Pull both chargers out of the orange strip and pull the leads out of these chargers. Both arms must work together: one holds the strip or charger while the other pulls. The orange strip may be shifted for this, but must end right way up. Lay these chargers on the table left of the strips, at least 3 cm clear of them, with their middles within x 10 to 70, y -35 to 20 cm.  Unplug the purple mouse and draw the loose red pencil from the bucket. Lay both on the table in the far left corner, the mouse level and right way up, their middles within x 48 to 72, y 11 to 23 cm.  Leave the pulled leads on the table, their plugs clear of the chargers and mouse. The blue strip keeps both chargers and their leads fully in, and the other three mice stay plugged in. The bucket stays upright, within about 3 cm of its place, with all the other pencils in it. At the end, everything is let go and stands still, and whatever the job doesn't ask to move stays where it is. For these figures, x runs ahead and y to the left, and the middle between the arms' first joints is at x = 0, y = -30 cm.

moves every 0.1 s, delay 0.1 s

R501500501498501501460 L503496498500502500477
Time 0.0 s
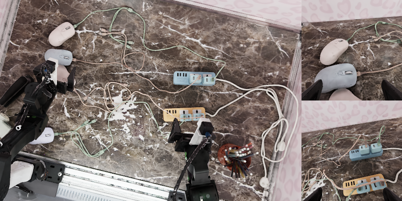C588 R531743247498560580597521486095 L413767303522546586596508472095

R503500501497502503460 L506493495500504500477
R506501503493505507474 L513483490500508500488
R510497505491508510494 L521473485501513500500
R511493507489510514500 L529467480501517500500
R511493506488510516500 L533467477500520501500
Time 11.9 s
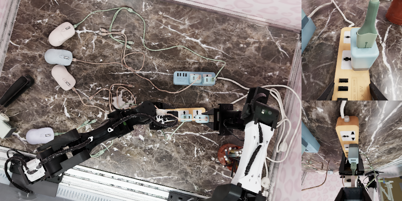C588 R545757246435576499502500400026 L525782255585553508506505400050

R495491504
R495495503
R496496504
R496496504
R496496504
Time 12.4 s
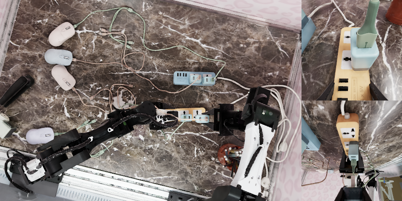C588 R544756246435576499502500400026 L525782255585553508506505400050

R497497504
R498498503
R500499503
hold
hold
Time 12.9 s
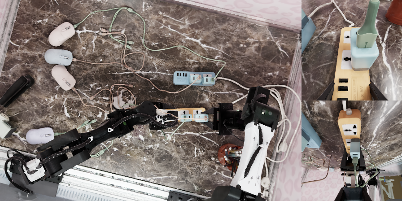C588 R544755247434575500501501400026 L525782255585553508506505400050

hold
L500500500500500501514
L500500500500500501511
L500500500500500500510
L506490503502500495500
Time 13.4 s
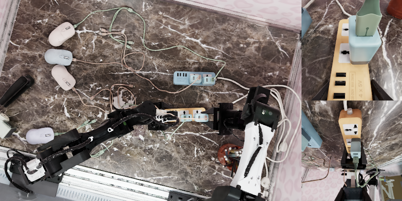C588 R544755247434575500501501400026 L523785254582557507506504400060

L506490503502500495500
L506490503502500496500
L501485502502500495500
L496479502502500494500
R500501500 L488467500502500493500
L481455498502501493500
L483450499502501492500
R496501499 L486441498503501490500
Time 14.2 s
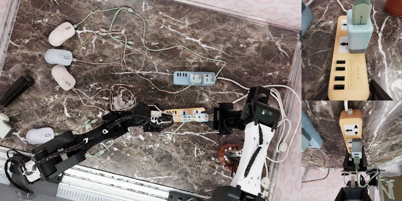C588 R544755247434575501501502400026 L518783253582557507507503400060

R492500499 L486439495503502490500
R489500498 L482440491502502490500
R491500497 L488451494502502491500
R486499495498500501490 L489451494502502492500
R481498495 L489450493501502492500
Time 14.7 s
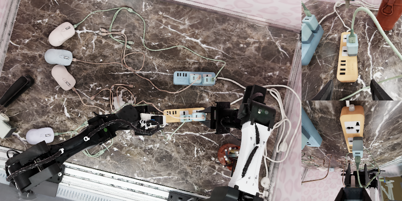C588 R541755248434575500502502400026 L511766251586550508507505400060

R475498495498499502490 L485446491501502492500
R472497495498499502490 L491438494501502491500
R471497495497500502490 L497436497501502491500
R472498495497500502490 L500440499501502492500
R475498495497501502490 L505441503501501492500
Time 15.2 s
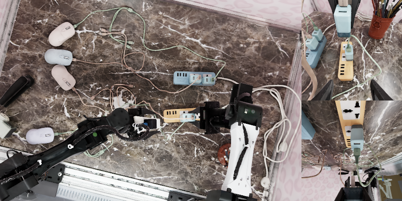C588 R530754247434575496506500400026 L507751248588546507506504400060

R479499496 L506443504501501492500
R484499496 L507448504502501492500
R487499497498501501490 L505453503502501492500
R489499497 L504457502502502493500
R491500497 L503458501502502492500
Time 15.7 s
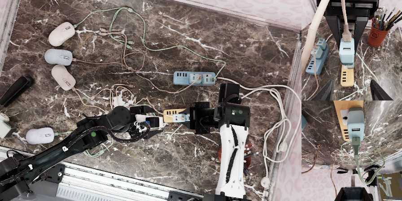C588 R524753247433574495506498400026 L509742250589545507506503400060

R492500497 L503458502503502492500
R493500497 L503459501503501492500
R493500496 L503459501503501492500
R493499496 L504458502503501491500
R493500496 L503458502504501491500
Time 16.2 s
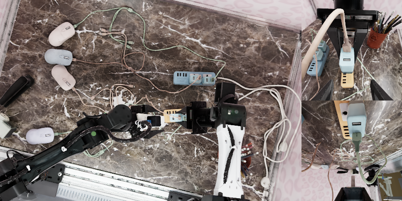C588 R522753247433574495505498400026 L510738251589545507506502400060

R495500496 L503461501504501491500
R496500496 L502463500504501492500
R497500496 L501465500504501492500
R498500495 L501465500504501492500
R498500495 L501465500504501491500
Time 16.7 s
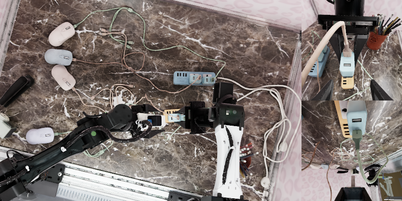C588 R521753247433574495505498400026 L510737251589545507506502400060

R498500495 L502464500504501491500
R498500497 L502467501504501492500
R499500499 L502476501503501494500
L501490501501501497500
hold
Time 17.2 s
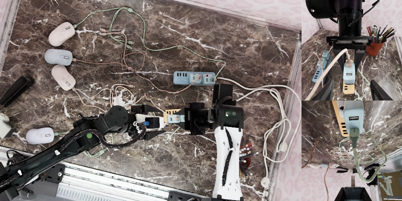C588 R520753246433574495505498400026 L510727250592538507505505400060

L501503502
L501503501
L501503501
L501504501
L501504501
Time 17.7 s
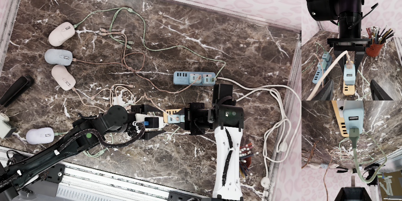C588 R520753246433574495505497400026 L510727250592537507505505400060

L501504501
L500504501
L500504501
L500504500
L501504500
L501504500
L500503500
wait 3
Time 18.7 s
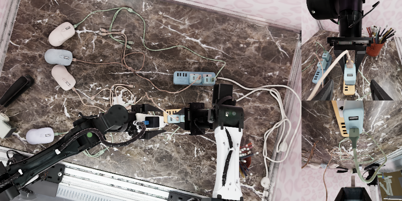C588 R520753246433574495505497400026 L511728251592538507505504400060

L503501500500500500481
L506502501501499500481
L513504502501498500489
L518503503
L518500503
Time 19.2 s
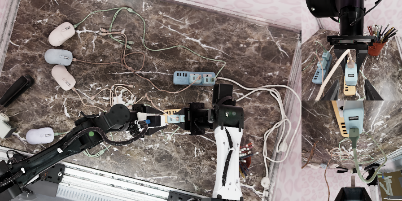C588 R520753246433574495505497400026 L513730252592539507506504400042

L517499501
L514498501
L513498501
L513499501501498499500
L512499500
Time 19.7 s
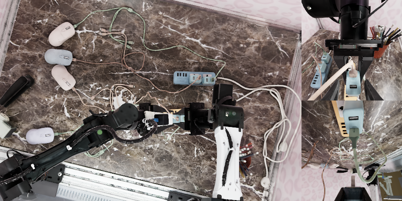C588 R520753246433574495505497400026 L517731253592539508507505400042

L512499499
L512499499
L510498500
L507497500
L504497499
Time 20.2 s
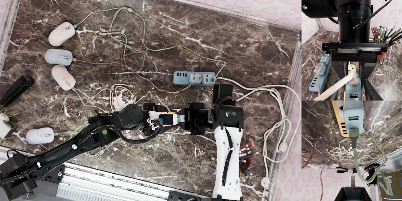C588 R520753246433574495505497400026 L520732253592539509507505400042

L504496499
L504496499
L504497499
L503497499
L502499500
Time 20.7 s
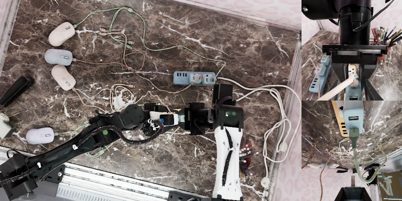C588 R520753246433574495505497400026 L521732253592538509508505400042

hold
hold
hold
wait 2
L500499499500500499460
L500500499500500499460
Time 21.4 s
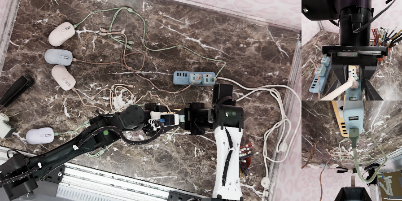C588 R520753246433574495505497400026 L521731253592538510508505400019

L500500500500500500482
L500500501500499500487
L500500501500499500487
L500500501500500500487
R500503499 L500497500500500499490
R500505499 L500494500501500498490
R500511499 L501486500502500496490
R500516499 L502478500503501494490
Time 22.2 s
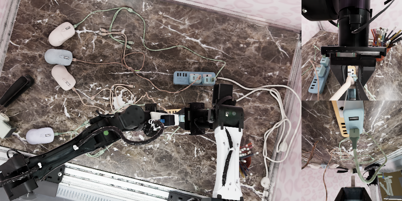C588 R520753246432573495505497400026 L521732252592538509508505400014

R500521500 L503468500504501491490
R501525501 L505456501506501488490
R503526502 L506447502507501485490
R505527503501499496490 L508439503508501483490
R506526504501499495490 L509434504509501481490
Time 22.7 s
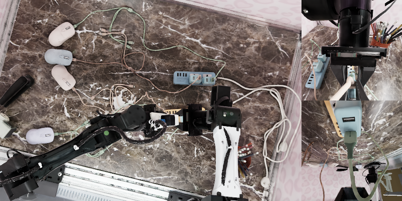C588 R518757245428569495504497400026 L520736251590543508507503400014

R507525504501499494490 L510430504510501480490
R508525504500499493490 L511428504510501479490
R509524504500499493490 L511427504510501478490
R509523504500499492490 L511427504510501478490
R509523504500499492490 L511427504509501478490
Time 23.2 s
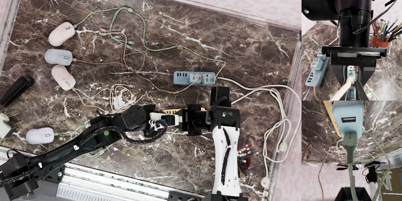C588 R518758245427568495505498400026 L520736251589545508507503400014

R509523504500499492490 L511427504509502478490
R509523504500499492490 L511427504509502478490
R509522502499499492490 L511427504509502478490
R509523502499499492490 L511428503510502478490
R507521502499499494490 L505446500508502483490
R508517504500500495490 L497507497
R505510505501500497490 L501558501494500514490
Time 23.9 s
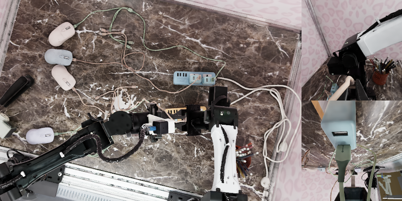C588 R520765245433574492506495400026 L520695250599506510509517402014

R501498504 L505579504491499521490
R498491504502500502490 L504580505491499521490
R497490503502501503490 L504581505491499521490
R497490503502501504490 L504581505491499521490
R497490503502501504490 L505581505490499521490
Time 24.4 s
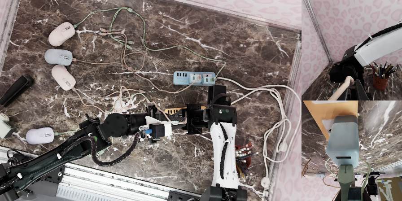C588 R521767245435576492506495400026 L520695250599505510509517402014

R496490502502501504490 L504577504491499521490
R496491502502501504490 L501562503492499518490
R497492501502500503490 L497538502495499513490
R498493500 L494516502498499507490
R500490493504497499490 L489505507500499503490
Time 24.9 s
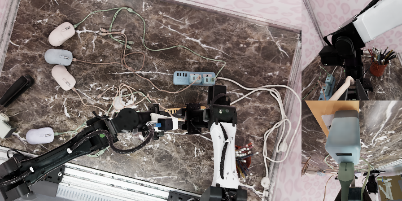C588 R520766245433574493506496400026 L522713251597521508506511401014

R501486485507495496490 L483503512
R501479474511490492490 L477504519500500503490
R501476464513487488490 L475501520
R501481464515484485490 L480502516500503502490
R498488465514482483490 L486506510500504504490
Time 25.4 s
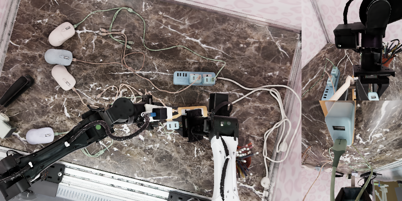C588 R520758239439579500515511402026 L517719260596525511509510401014

R497499471513482482490 L493511506500505505490
R497505478513482482490 L497518506499506507490
R498508484515482482490 L500522509499505507490
R498508489517483481490 L501525512499505508490
R498506491518483481490 L501524509499505508490
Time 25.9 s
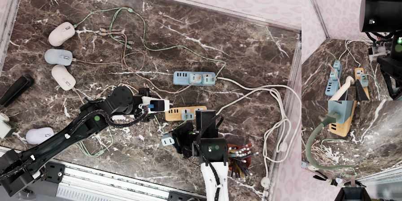C588 R517756231454589503540523411026 L516727264594532507504510401014

R498505493519483481490 L501522507499505507490
R499505495519483482490 L501522503499505506490
R500506496520484482490 L500523501499504506490
R499506498520484482490 L500524500499504506490
R497506499520484481490 L500525500499504506490
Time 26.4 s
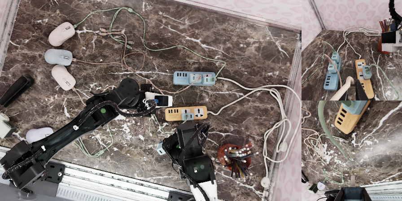C588 R514756227470594513563530428026 L517738266592540504500510400014

R495506503521484482490 L499526500499504507490
R494508506522485482490 L499528500499504507490
R494509508522485482490 L499528500499504507490
R492508511523485482490 L500527501499504506490
R491507513524486482490 L500527501498503506490
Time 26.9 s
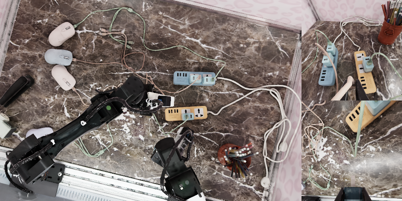C588 R509760225483595527583528452026 L518750266588547501496510401014

R491505513524486483490 L500526501498503506490
R491504514525486484490 L500525501499503506490
R490502515525486484490 L500525501499504506490
R489502515525486484490 L500526501499504506490
R487501515526486484490 L500526501499503507490
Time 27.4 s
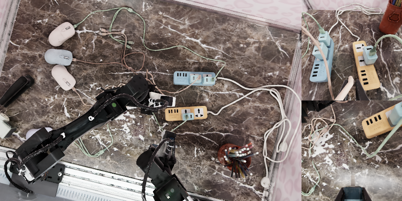C588 R502764225492590544596519479026 L519762266585553498492509401014

R483505517526486485490 L499527500498503507490
R479510520526486485490 L499527501498503507490
R474515525523488487490 L499525501498503507490
R471517528522490489490 L499524500499503506490
R471514528520492492490 L498520500499502506490
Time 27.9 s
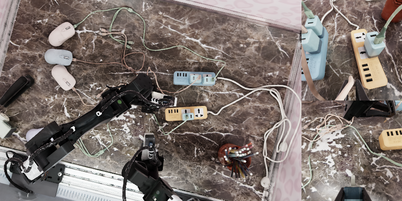C588 R493772228496581559600503503026 L519773266581559494488507401014

R475512526518495495490 L498517500499502505490
R479509523516497498490 L499514500499501505490
R483507520514499499490 L499512500499501504490
R486505516512499500490 L499511500499501504490
R489503514510500500490 L499509500498501504490
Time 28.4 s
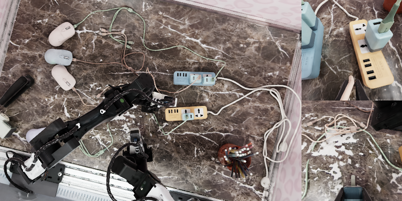C588 R485779233496575566599497510026 L519778266579561493486507401014

R492501511509500500490 L499507500498501504490
R495501509508501500490 L499506500498500503490
R496501508507501500490 L498506500498500503490
R497503508506501500490 L498507499498500503490
R497504507506501499490 L498508499498500504490
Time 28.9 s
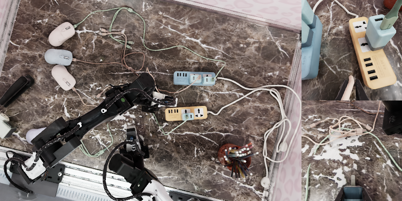C588 R482782235494572569599497512026 L519779266578562493486507401014

R498505507506502499490 L498509500499500504490
R499503505505502499490 L499507500499501503490
R501503503504501498490 L499506500499501503490
R502503501502501498490 L499504499498500503490
R503503500502501497490 L499502499498500503490
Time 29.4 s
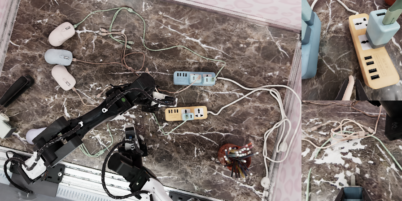C588 R481782237494570571599498511026 L519781266578563493485507401014

R503503500502501497490 L499502499498500503490
R503503500502501498490 L499502500498500503490
R503503500 L499503499
R503503500 L498504499
R503503499 L498504498
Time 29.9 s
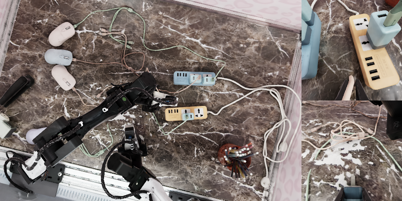C588 R481782237495569573599497510026 L519781266576564492485505401014

R503503498 L499502499
R503503498
R503503498
R503503498 L501498501
R503503498 L501498501
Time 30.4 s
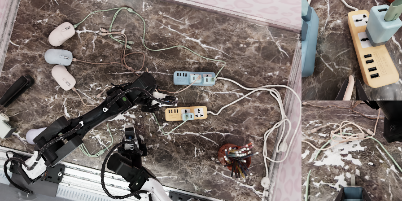C588 R481782237495568573599497510026 L519782266575565492485504401014

R503503498499500498525 L501499501501500499515
R503503498499500498525 L501499500501500499515
R502502498499500498521 L501499500500500499513
R497496502
R493491505502500504500
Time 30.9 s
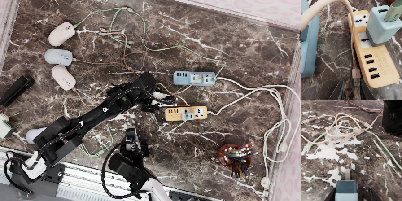C588 R483785236498571571599493510049 L519782266576565492485504401028

R493491505503500504500
R493485503503500504500 L500499500
R494480500503500504500 L499498500
R497469495501501504500 L498497499500499499500
R501460491500502505500 L497495499
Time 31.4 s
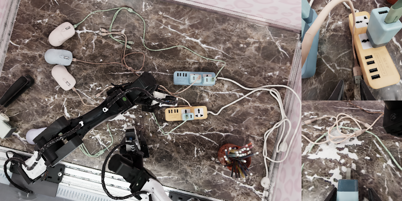C588 R483783235497570571599493511049 L519781266576564492485505401028

R510456489497506507500 L495493499499498498500
R518458486494509507500 L494489500
R518472487493508505500 L494487500500498498500
R525479487488510507500 L495480502500498497500
R532482487485512509500 L495476503500497496500
